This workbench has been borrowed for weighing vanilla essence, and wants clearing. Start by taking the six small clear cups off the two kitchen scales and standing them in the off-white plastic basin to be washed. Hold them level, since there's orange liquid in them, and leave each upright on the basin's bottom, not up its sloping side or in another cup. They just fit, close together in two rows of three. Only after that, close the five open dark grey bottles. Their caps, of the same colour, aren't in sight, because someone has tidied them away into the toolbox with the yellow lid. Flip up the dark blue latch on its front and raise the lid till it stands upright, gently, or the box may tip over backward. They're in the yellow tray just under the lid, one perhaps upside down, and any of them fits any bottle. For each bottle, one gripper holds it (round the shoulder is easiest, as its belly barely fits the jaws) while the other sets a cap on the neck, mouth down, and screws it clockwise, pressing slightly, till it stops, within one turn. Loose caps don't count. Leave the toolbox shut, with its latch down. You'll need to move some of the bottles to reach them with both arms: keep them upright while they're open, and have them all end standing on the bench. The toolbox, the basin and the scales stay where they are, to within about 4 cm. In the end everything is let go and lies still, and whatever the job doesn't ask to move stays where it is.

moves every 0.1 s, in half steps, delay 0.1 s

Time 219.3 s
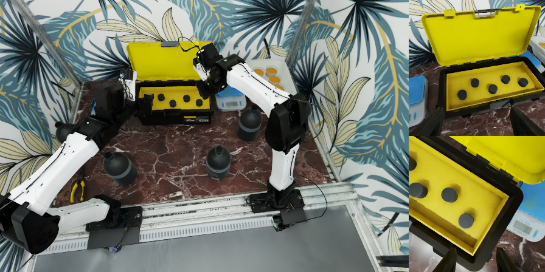C559 R497667403476589540584498555043 L440641378519542589598498480074

R484530486474494484500 L480508451496510503500
R479520493477494487500 L480512451493508505500
R483526488477494487500 L484508456495508505500
R488528480477494489500 L487504460497506504500
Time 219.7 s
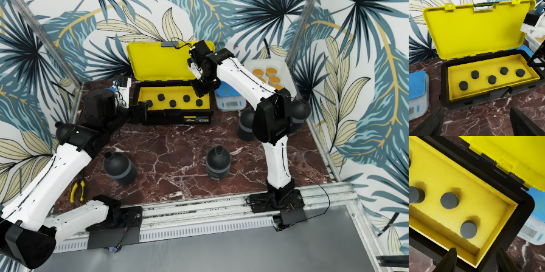C559 R493670406480592533583498556043 L438642372522544587597498477074

R491526479479494489500 L486506466497506504500
R492522481481494489500 L486504470
R490520483483494490500 L486502472
R490522483483494492500 L488502472497504504500
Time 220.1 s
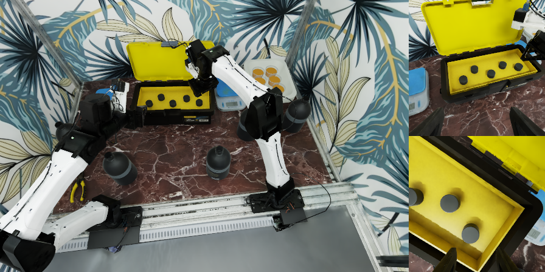C559 R492671407482594529583498556043 L436643368523545586597498475074

R490524481483494492500 L488502472
R495522477485494492500 L491500479
R497518475487494492500 L492498483
R499514476489496492500 L494498487
